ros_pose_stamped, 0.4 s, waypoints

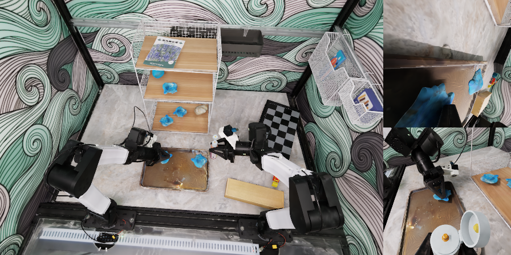R 274 -88 158, 15 95 -29, 97 -20 -16, 28. L 279 111 37, 25 -73 -64, 25 -59 77, 0. Camera -132 -21 894, 56 3 -83, 6 -100 1
right_pose: {position: {x: 0.2739, y: -0.0876, z: 0.1584}, orientation: {x: -0.652, y: -0.469, z: -0.419, w: 0.423}}
right_gripper: {position: 0.0276}
left_pose: {position: {x: 0.2785, y: 0.1111, z: 0.0369}, orientation: {x: 0.889, y: 0.168, z: 0.061, w: 0.422}}
left_gripper: {position: 0.0000}

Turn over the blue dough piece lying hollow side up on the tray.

right_pose: {position: {x: 0.2738, y: -0.0877, z: 0.1584}, orientation: {x: -0.652, y: -0.468, z: -0.420, w: 0.424}}
right_gripper: {position: 0.0000}
left_pose: {position: {x: 0.2815, y: 0.1125, z: 0.0639}, orientation: {x: 0.887, y: 0.164, z: 0.070, w: 0.426}}
